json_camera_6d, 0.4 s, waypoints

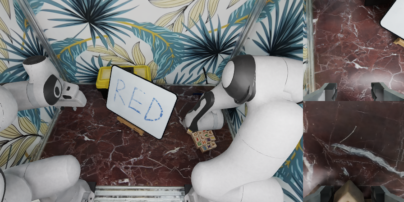R 281 154 972, -2 64 77, 98 -14 14, 45. L -399 34 754, -2 61 79, 100 3 0, 44. Camera 882, 2 -62 -79
{"right": {"position": [0.281, 0.154, 0.972], "rotation": [-0.199, -0.758, 0.622, 0.980, -0.142, 0.140], "gripper": 0.045}, "left": {"position": [-0.399, 0.034, 0.754], "rotation": [0.023, -0.788, 0.615, 1.000, 0.031, 0.002], "gripper": 0.044}}

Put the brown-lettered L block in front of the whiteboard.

{"right": {"position": [0.287, 0.187, 0.937], "rotation": [-0.206, -0.772, 0.601, 0.978, -0.149, 0.143], "gripper": 0.047}, "left": {"position": [-0.399, 0.034, 0.754], "rotation": [0.022, -0.787, 0.616, 0.999, 0.033, 0.006], "gripper": 0.044}}
